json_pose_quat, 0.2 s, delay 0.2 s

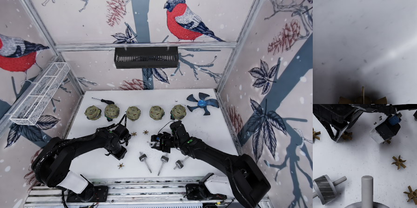R 218 -39 132, 20 83 -52, 97 -8 24, 44. L 202 171 19, 1 0 -100, -56 -83 -1, 48. Camera -121 -56 880, 64 0 -77, -2 -100 -1
{"right": {"position": [0.218, -0.039, 0.132], "rotation": [0.245, -0.600, -0.633, -0.423], "gripper": 0.044}, "left": {"position": [0.202, 0.171, 0.019], "rotation": [0.001, -0.956, 0.294, -0.007], "gripper": 0.048}}

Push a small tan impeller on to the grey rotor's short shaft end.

{"right": {"gripper": 0.000}, "left": {"position": [0.202, 0.172, 0.018], "gripper": 0.024}}
